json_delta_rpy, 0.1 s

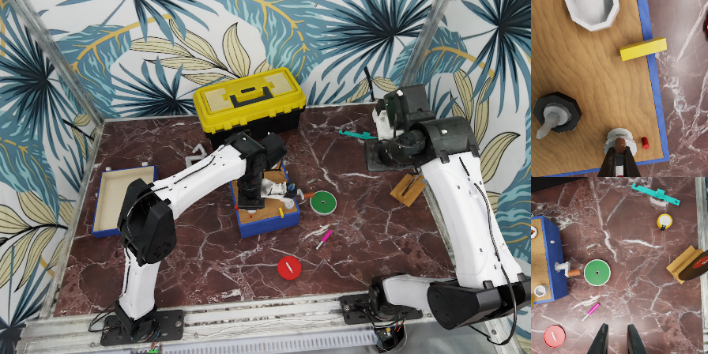R 267 -283 303, 49 0 -87, -1 -100 -1, 18. L 271 8 122, 1 0 -100, -100 7 -1, 9. Camera -139 -7 882, 55 -3 -84, -8 -100 -1

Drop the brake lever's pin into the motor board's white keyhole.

{"right": {"grip": 0.18}, "left": {"position": {"x": 0.0, "y": 0.0, "z": -2.0}, "grip": 0.00}}
